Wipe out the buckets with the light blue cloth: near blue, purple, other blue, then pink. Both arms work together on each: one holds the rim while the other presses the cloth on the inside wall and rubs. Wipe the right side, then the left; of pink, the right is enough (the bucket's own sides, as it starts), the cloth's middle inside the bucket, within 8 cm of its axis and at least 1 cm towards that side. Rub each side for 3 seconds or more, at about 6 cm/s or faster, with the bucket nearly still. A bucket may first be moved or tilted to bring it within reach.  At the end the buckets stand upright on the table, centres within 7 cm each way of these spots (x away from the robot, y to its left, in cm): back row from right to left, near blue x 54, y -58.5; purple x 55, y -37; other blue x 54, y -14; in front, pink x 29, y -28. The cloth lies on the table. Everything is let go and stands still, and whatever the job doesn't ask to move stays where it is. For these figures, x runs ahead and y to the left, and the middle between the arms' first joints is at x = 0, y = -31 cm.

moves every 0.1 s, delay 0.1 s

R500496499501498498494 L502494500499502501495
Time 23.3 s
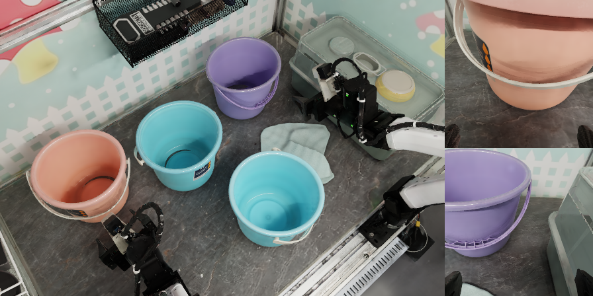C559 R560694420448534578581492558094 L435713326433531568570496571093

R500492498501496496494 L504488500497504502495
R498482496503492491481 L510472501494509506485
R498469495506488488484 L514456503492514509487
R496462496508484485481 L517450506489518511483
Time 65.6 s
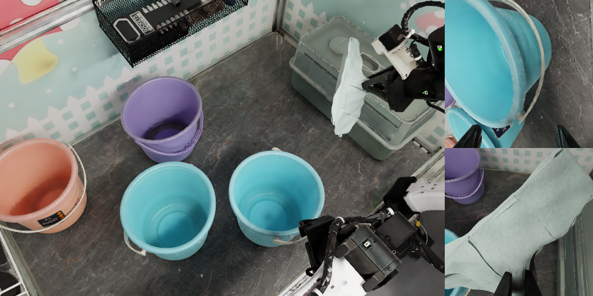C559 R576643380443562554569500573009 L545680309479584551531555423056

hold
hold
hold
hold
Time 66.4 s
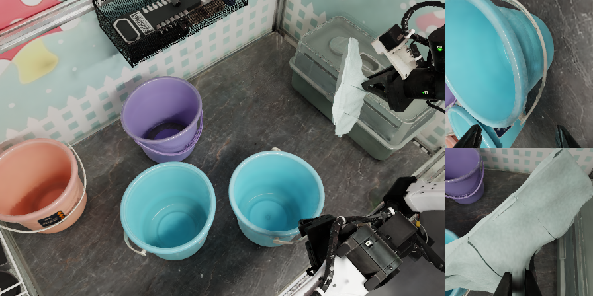C559 R576643380443562554569500573009 L545680310478583552531556423056

hold
hold
hold
hold
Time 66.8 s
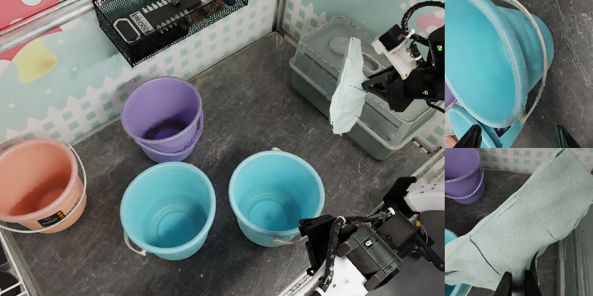C559 R576643380443562554569500573009 L545680310478583552531556423056

hold
hold
hold
hold
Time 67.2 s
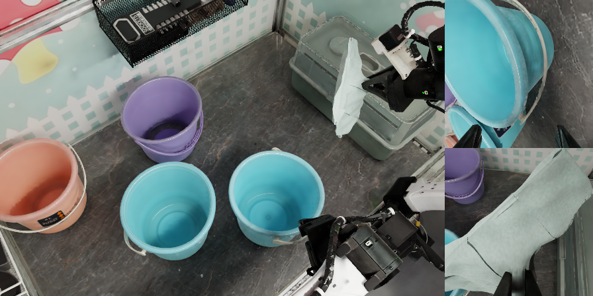C559 R576643380443562554569500573009 L545680310478583552531556423056

hold
hold
hold
hold
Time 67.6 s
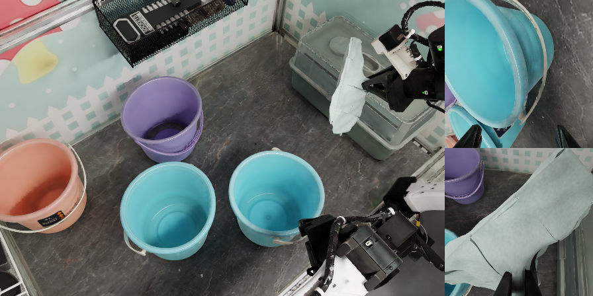C559 R576643380443562554569500573009 L545680310478583552531556423056

hold
hold
hold
hold
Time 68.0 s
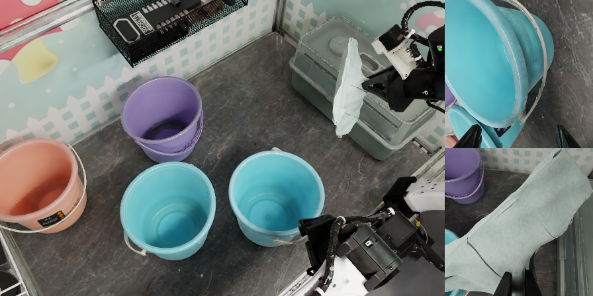C559 R576643380443562554569500573009 L545680310478583552531556423056

hold
hold
hold
hold
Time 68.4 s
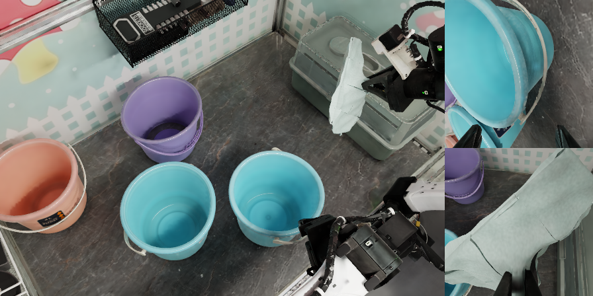C559 R576643380443562554569500573009 L545680310478583552531556423056

hold
hold
hold
hold
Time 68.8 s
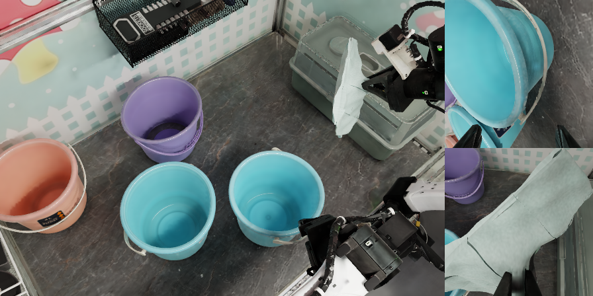C559 R576643380443562554569500573009 L545680310478583552531556423056

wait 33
L500503502
L500506504
L498516509499500500495
L497525513499500501495
L497521511
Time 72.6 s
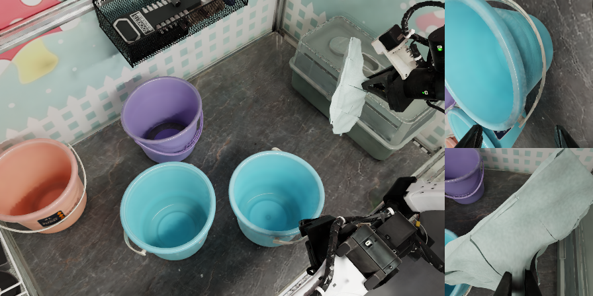C559 R576643380443562554569500573009 L545681310478583551531556423055

L499518513500500499493
L501516513501501498494
L499519513
L499515510
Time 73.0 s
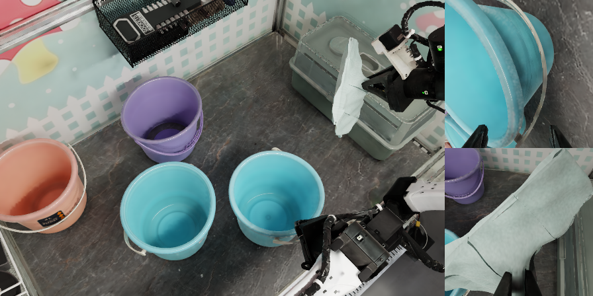C559 R576643380443562554569500573009 L543689313477584550530555422046

L500511509501500498494
L499509508501500498494
L498511508
L497511507
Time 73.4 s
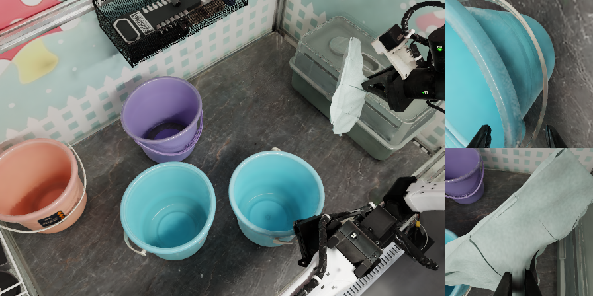C559 R576643380443562554569500573009 L543692315477584550529555422040

L497509507
L497508506
L498508506
L498506505501499499483
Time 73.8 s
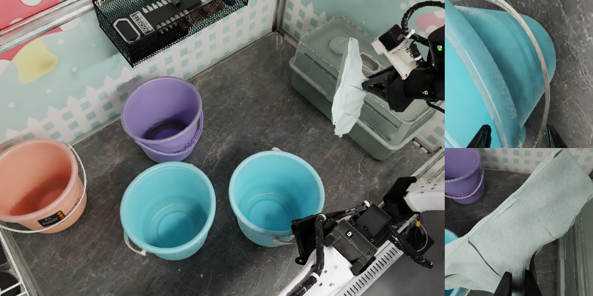C559 R576643380443562554569500573009 L543694316478584550529555421040

L498504504501499499483
L498503503501499499491
L497503502
L497504501
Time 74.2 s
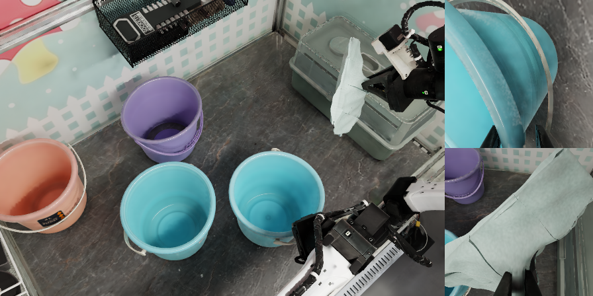C559 R576643380443562554569500573009 L543695317478583551530555422024

L497504501
L497503500500499500484
L498501500500499500484
L499500499500500500490
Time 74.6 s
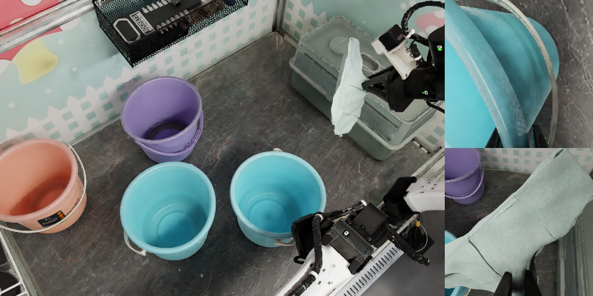C559 R576643380443562554569500573009 L543696318478583551530555422018

L498500499500500500491
L498500499500500500491
L498500499500500500491
hold
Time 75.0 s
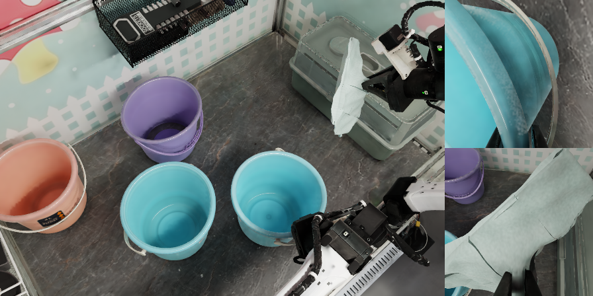C559 R576643380443562554569500573009 L543696318478583551530555422017

hold
hold
hold
hold
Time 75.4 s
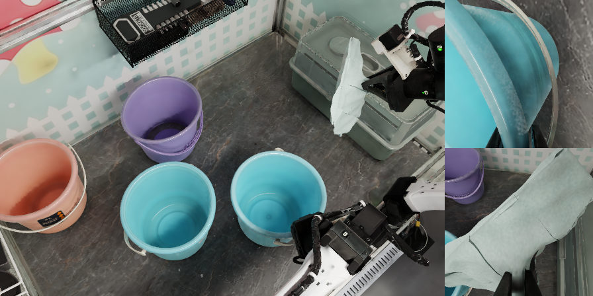C559 R576643380443562554569500573009 L543696318479583551530555423017

hold
hold
hold
hold
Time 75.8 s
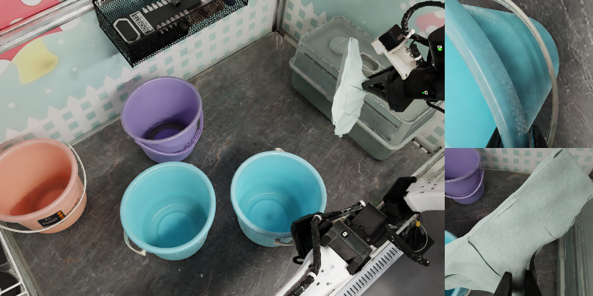C559 R576643380443562554569500573009 L543696318479583551531555423017

hold
hold
hold
hold
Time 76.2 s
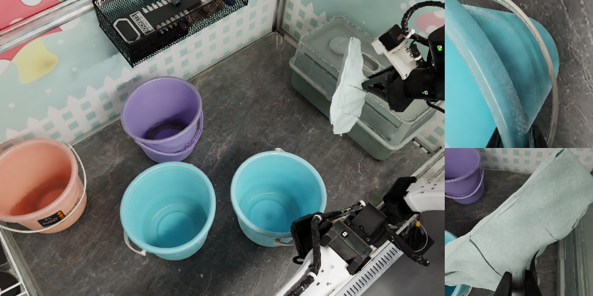C559 R576643380443562554569500573009 L543696318479583551531555423017

hold
hold
hold
hold
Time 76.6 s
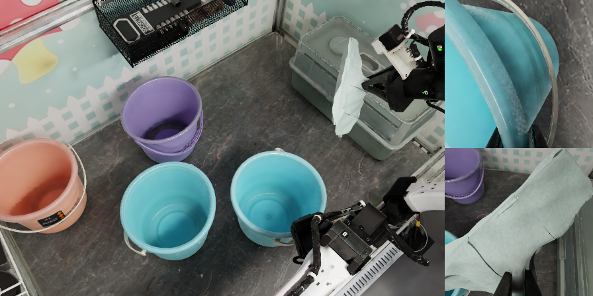C559 R576643380443562554569500573009 L543696318479583551531555423017

hold
hold
L500497500
L500495500
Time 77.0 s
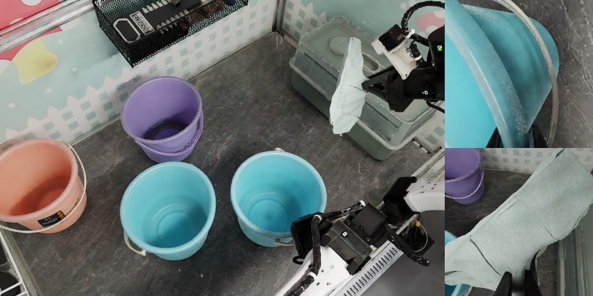C559 R576643380443562554569500573009 L543696318479583551531555423017

L500489501
L500483502500501500490
R494500497500497500493 L497476510500506500490
R489499494500495500493 L496470519501511499490
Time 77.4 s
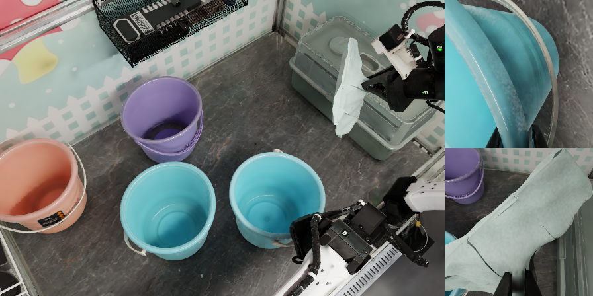C559 R576643380443562554569500573009 L541695317477584549529554421017

R476499487500490499493 L497473528503516498490
R467498484500487499493 L498477532504520497490
R469496486500488500493 L503480529506519496490
R469493486500489502493 L507485529507519495490
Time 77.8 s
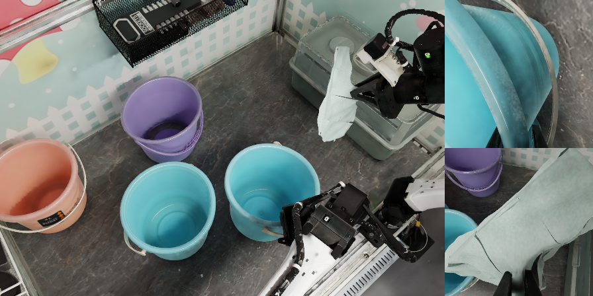C559 R568645375438565545557498582009 L536692323481586547518550416017

R468491484501488503493 L508490527507518495490
R467490482501487503493 L508493526506516495490
R465489481500487503493 L509494523507513495490
R463490481500486503493 L512493520508510495490
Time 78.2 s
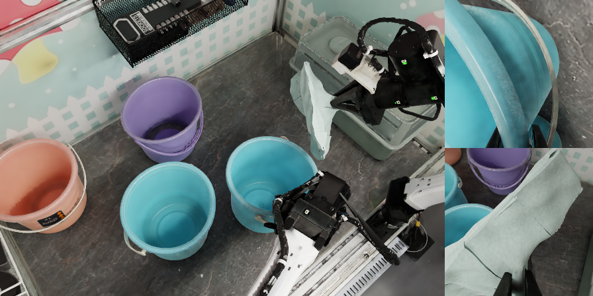C559 R557645370433566534544498590009 L534693328489587548506549413017

R465491482500486503493 L513494517508507495490
R466499481500485502493 L512496514507505495490
R466505479500484501493 L511498512506503495490
R472518481499486500493 L510500510505502495490
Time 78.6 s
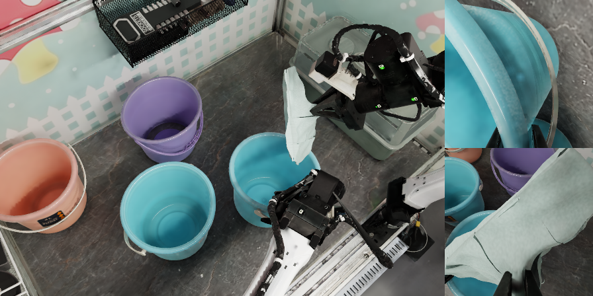C559 R546646364430567525532499595009 L534694330492586551501551414017

R479531485499488499493 L509501509505501495490
R487529490499492498493 L509501508504501496490
R494525493499494500493 L508502507503501496490
R497522494500496501493 L508503506502501497490
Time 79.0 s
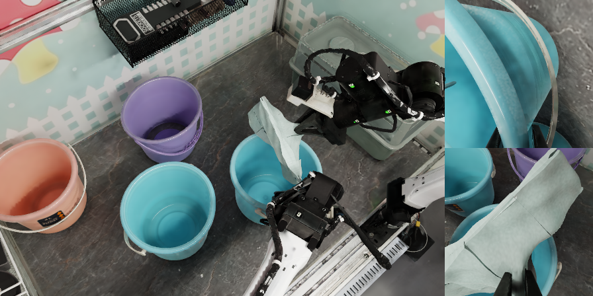C559 R540658361432572516523499597009 L535695331494585553502553415017

R500529496500497500493 L508504506502501497490
R500533497499497497493 L507504505502501497490
R498534498499498496493 L507504505501501497490
R497529498499498496493 L507504504
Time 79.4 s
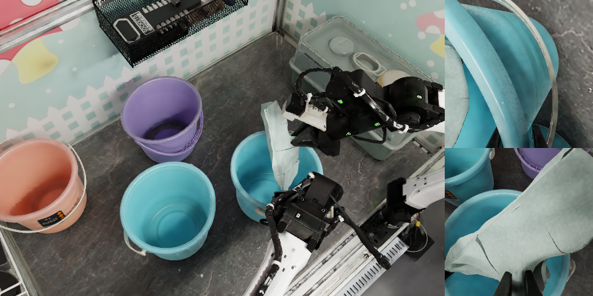C559 R540669360436575515521499598009 L535696331494584554502554416017

R498533498499499492493 L507504504
R498536498498499489493 L507504504
R498530499498499490493 L507504504
R503533500499500486493 L506504504
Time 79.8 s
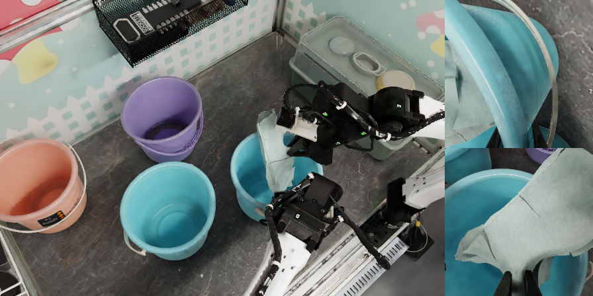C559 R540678359441580513520499598009 L535696332495584554502555416017

R507531500499501483493 L505503503
R508526501500502485493 L505503502
R514527503501503482493 L504503502
R517522504502504482493 L503502501
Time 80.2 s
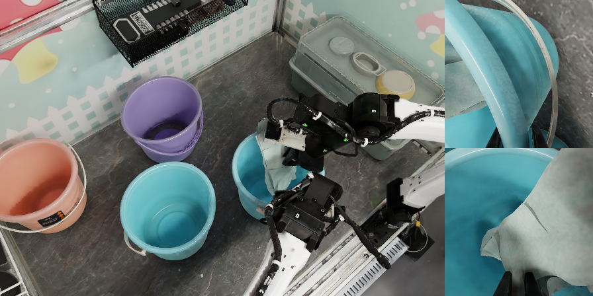C559 R539689358453588510518499598009 L536696332496583555502555417017

R518520504502505482493 L502502499
R517517505502505482493 L501502499
R516512504502505485493 L500502499
R514509502502504487493 L499502499
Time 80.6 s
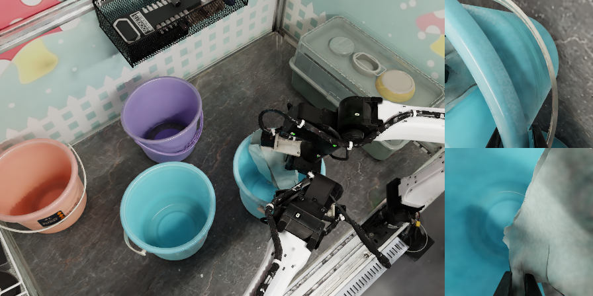C559 R542696359468594512521494598009 L536696333497583555502555417017

R513507500501503489493 L500502499
R512506500501503489493 L500502498
R510503501500503492493 L500502498
R510503500500503492493 L500502499
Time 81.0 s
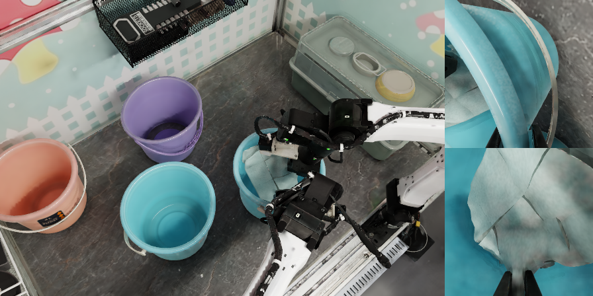C559 R544699360476596514522491597009 L536696333497583555502555417017

R511504500500503491493 L500502499
R510503500500502491493 L500502499
R510503499500502493493 L500502499
R510500499500501494493 L500502499
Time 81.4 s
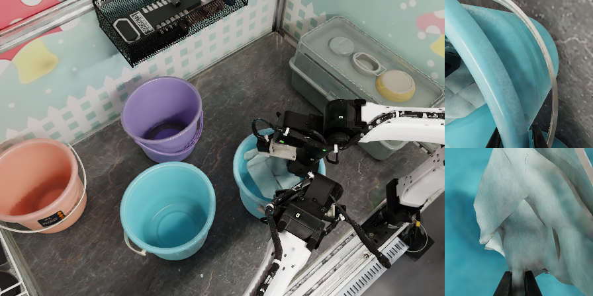C559 R544700360481597515523489597009 L536696333497583555502555417017

R509499499500501495493 L500502499
R509499499500501495493 L500502499
R509499499499501496493 L500502499
R507500499499501496493 L500502499
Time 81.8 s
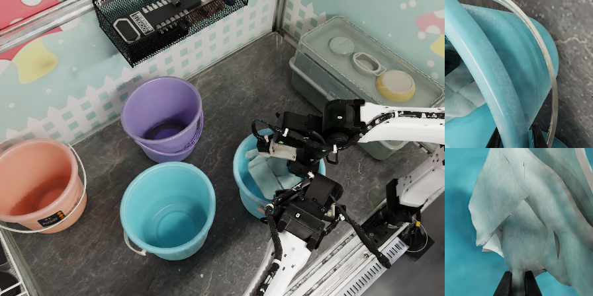C559 R545700360482597516523488597009 L536696333497583555502555417017

R506501499 L500502499
R503500499 L500502499
R502501499 L500502499
L500502499
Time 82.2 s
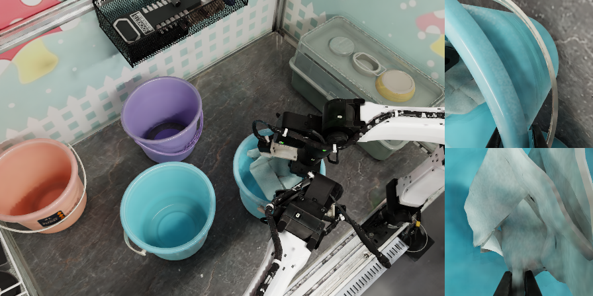C559 R546700360485598515523488597009 L536696333497583555502555417017

L500502499
L500502499
L500502499
R501501500500501499493 L500502499
R502501500500502498493 L500502499
R505503500500506496493 L500502499
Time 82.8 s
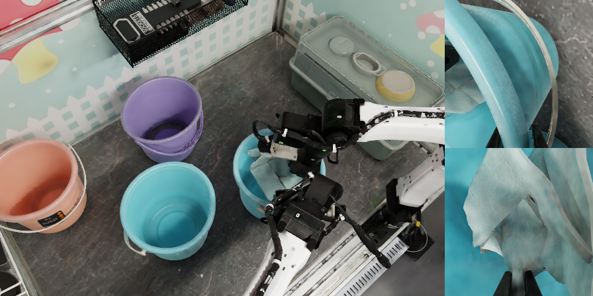C559 R546700360485598515524488596009 L536696333497583555502555417017

R507504501500508494493 L500502499
R508503501500508494493 L500502499
R510504501499509493493 L500502499
R512504500499510492493 L500502499
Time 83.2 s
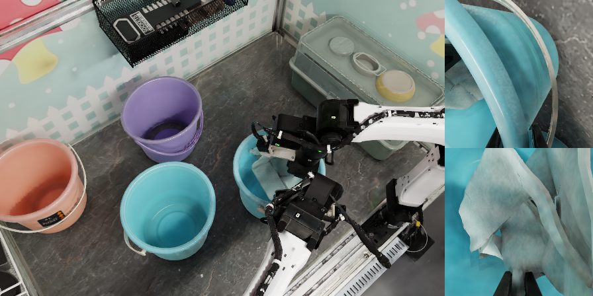C559 R546701360490598516529488595009 L536696333497583555502555417017

R512504500499508492493 L500502499
R512504500499507492493 L500502499
R512504500499506493493 L500502499
R510503500499504495493 L500502499
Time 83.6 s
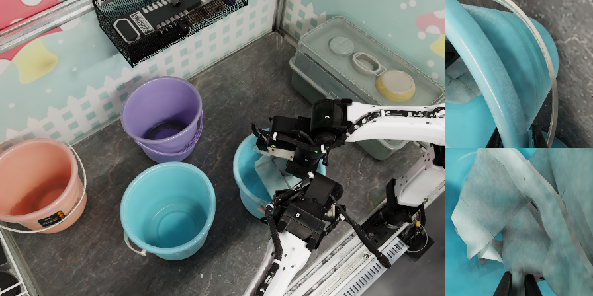C559 R548702360496599516536487592009 L536696333497583555502555417017

R510502500500503495493 L500502498
R509502500500501496493 L500502498
R509502499499501496493 L500502499
R509502499499501496493 L500502499
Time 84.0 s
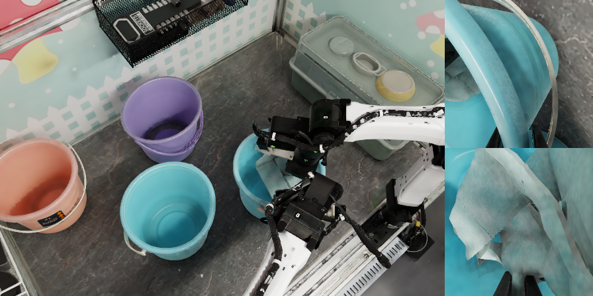C559 R548702360498599516538486591009 L536696333497583555502555417017

R508502499499501496493 L500502499
R507502499499500497493 L500502499
R505502499 L500502499
R503502500 L500502499
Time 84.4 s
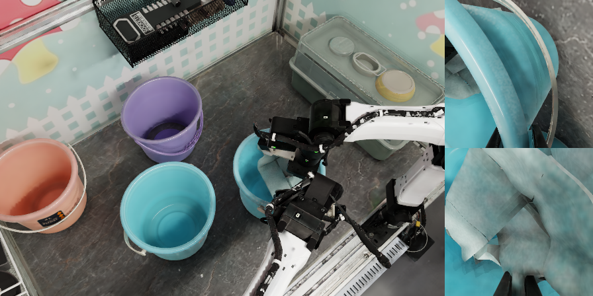C559 R549702360499599516538486591009 L536696333497583555502555417017

R502502499 L500502499
R502502499 L500502499
R501502499 L500502499
L500502499
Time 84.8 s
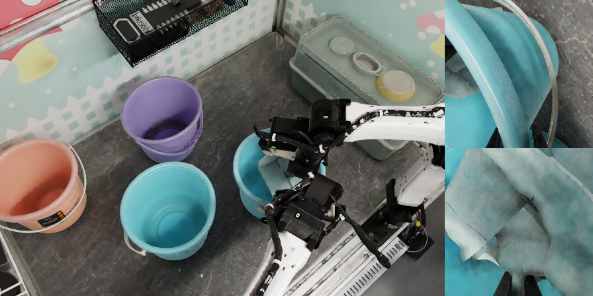C559 R550702360500599515538486591009 L536696333497583555502555417017

L500502499
L500502499
L500502499
L500502499
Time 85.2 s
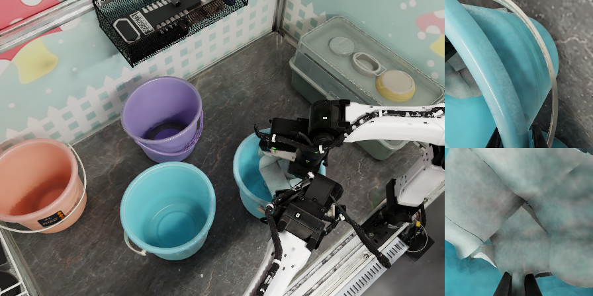C559 R550703360501599515538486591009 L536696333497583555502555417017

L500502499
L500502499
R497494512501505500493 L500502499
R495489523501510500493 L500502499
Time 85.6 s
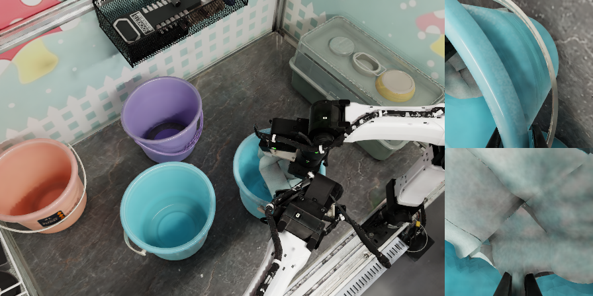C559 R551703360501599515538486591009 L536696333497583555502555417017

R497477522502509500493 L500502499
R501467517503507501493 L499502498
R507466501504504501493 L497502495
R510471490504503501493 L496502494
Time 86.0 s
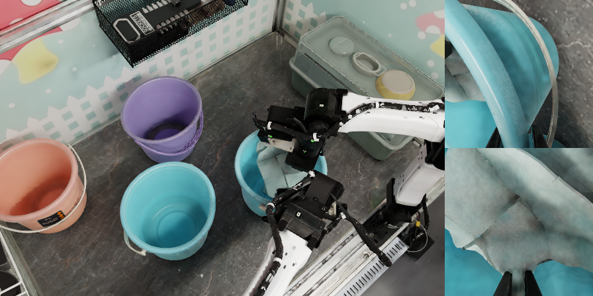C559 R550698363503599512543487590009 L537696334498583556503556417017

R507487480504503501493 L496502494
R504498475504503502493 L496501495
R499512485504504504493 L497501496
R496522498503505504493 L497501496
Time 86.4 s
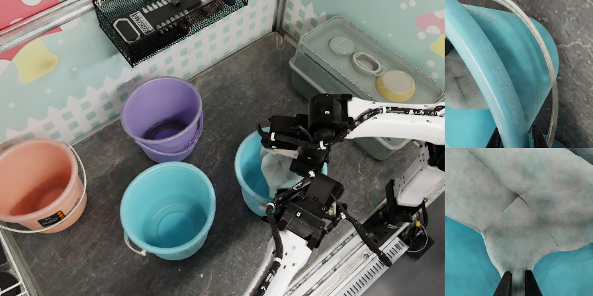C559 R552696357506599513541486590009 L537696334498583556503556417017

R490518518503505507493 L497501496
R488510531503504508493 L497501496
R486494536503503508493 L497501496
R486481536504502506493 L497501496
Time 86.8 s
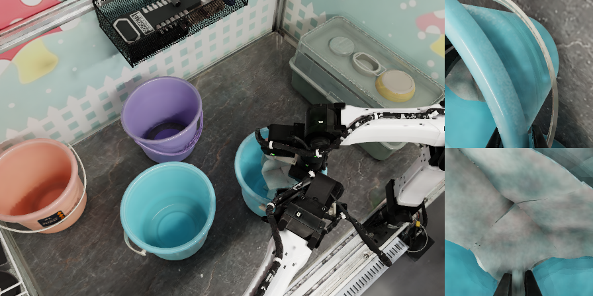C559 R552703358507599512544486589009 L537696334498583556503556417017

R491469522504500504493 L497501496
R499463512505500503493 L497501496
R507469496505500501493 L497501496
R511477484504501501493 L497501496
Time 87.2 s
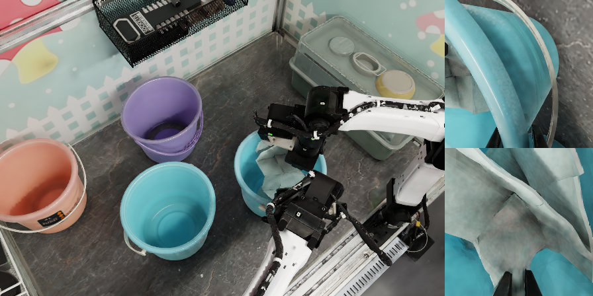C559 R550697362503599512545488589009 L537696334498583556504556417017

R508493479505502501493 L497501497
R502504478505503503493 L498501498
R498516493504504503493
R493523507503505505493
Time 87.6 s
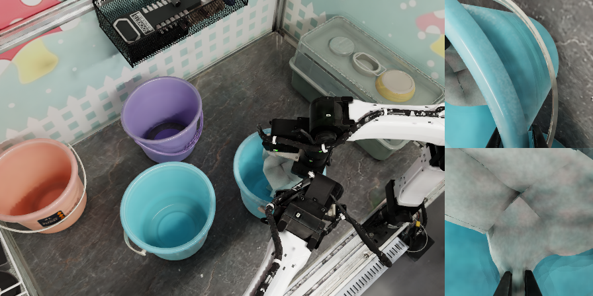C559 R553697355507599513541485590009 L537696333497583555504555417017

R489515524503504506493
R488506535503504507493
R488488535503502506493
R489478531503500504493
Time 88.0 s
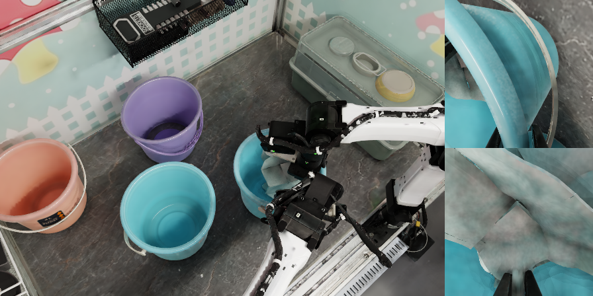C559 R552703359505599512545487588009 L537696333497583555503555417017

R496468519505500502493
R505463507505500501493
R509473492505501500493
R510483481505501500493
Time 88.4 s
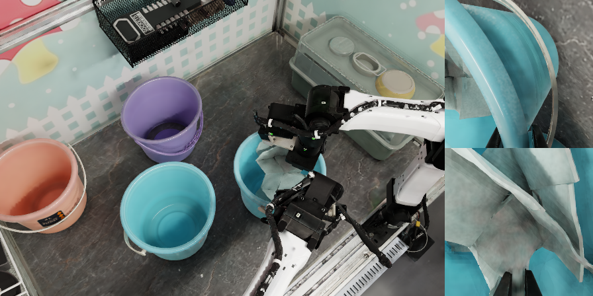C559 R550696362503599511544489589009 L537696333497583555503555417017

R507499480506502501493
R501511482505503503493
R497519500504505504493
R491521516504505506493
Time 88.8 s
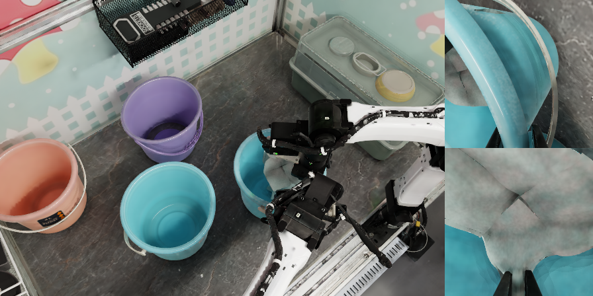C559 R553699354508599513541485590009 L537696333497583555503555417017

R488510529503504507493
R486499538503503507493
R488482533503501506493
R490470528504500504493
